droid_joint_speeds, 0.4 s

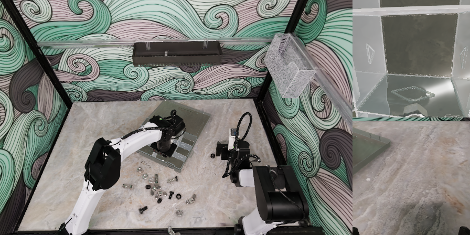R joints 1 90 23 40 1 0, 387 -309 76, 90 -2 -44, -2 -100 1, 93. L joints -43 135 116 -69 -9 -15, 356 -2 48, 15 8 -99, -46 -87 -14, 22. Camera -131 -66 881, 65 0 -76, -2 -100 -2

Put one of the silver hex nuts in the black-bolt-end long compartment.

[0.00, 0.00, 0.00, 0.00, 0.00, 0.00, 0.00, 0.00, 0.00, 0.00, 0.01, 0.00, 0.00, 1.00]
